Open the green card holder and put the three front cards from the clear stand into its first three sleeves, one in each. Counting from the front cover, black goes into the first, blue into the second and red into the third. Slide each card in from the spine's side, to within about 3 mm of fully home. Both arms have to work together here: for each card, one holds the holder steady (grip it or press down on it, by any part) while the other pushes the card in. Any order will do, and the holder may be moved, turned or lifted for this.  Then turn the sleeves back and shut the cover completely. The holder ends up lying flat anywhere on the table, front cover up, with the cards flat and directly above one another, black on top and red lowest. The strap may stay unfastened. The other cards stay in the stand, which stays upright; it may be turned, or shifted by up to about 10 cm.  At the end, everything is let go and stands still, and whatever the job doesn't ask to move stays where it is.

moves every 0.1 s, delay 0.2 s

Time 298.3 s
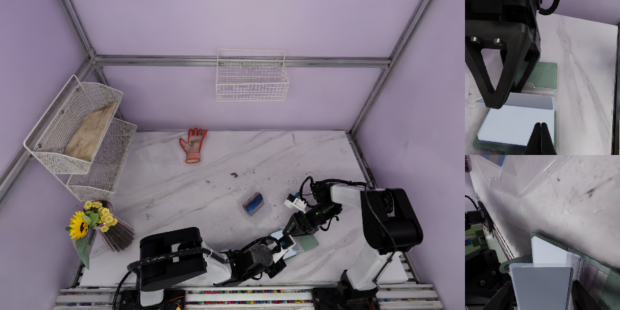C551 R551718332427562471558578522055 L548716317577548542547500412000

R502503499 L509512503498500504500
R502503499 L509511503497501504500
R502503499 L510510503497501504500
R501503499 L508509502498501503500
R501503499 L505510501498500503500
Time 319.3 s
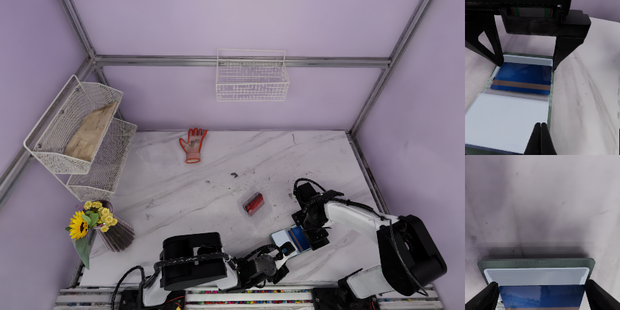C551 R570723333502600499539498408085 L551723315578544545550499414000

R496502502 L495511498498501505500
R497502502 L495511498499501505500
R497502502 L495511497499501505500
R497502502 L495511497499501504500
R497502502 L495511498498501504500
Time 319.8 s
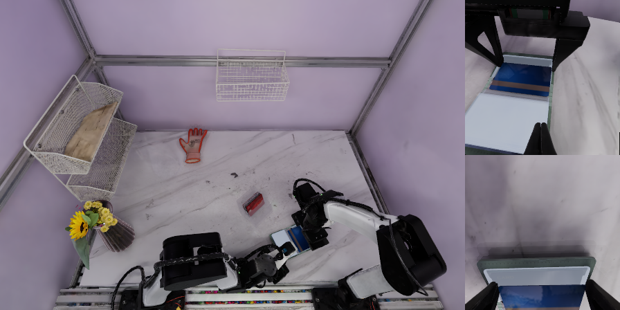C551 R570723333502600499537498407085 L551723315578544545550499414000

R498502502 L495511498499501504500
R498502502 L495511497499501505500
R498502502 L495511497499501505500
R498502502 L495511498498501505500
R498502502 L495511498498501504500
R498502502 L495511497499501504500
R496502502 L495511497499501504500
R495501502 L495511497499501504500
R495501502 L495511498498501504500
R496501502 L495511498498501505500
R497501502 L495511497499501504500
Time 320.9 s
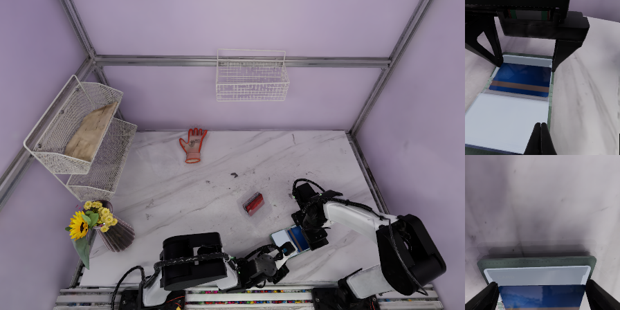C551 R570723333503600499537498407085 L551723315578544545550499414000

R497501502 L495511497499501504500
R497501502 L495511497499501504500
R497501502 L495511498499501504500
R497501502 L495511498498501505500
R497501502 L495511498499501504500
R497501502 L495511497499501504500
R497501502 L495511497499501504500
R497501502 L495511497498501504500
R497501502 L495511498499501504500
R497501502 L495511497498501504500
R497501502 L495511497499501505500
R498500502501499499500 L495511497499501504500
R498499502 L495511497499501504500
R498499502501499498500 L494511498498501505500
R499499502 L495511498499501504500
R499499501 L495511497499501504500
L495511497499501505500
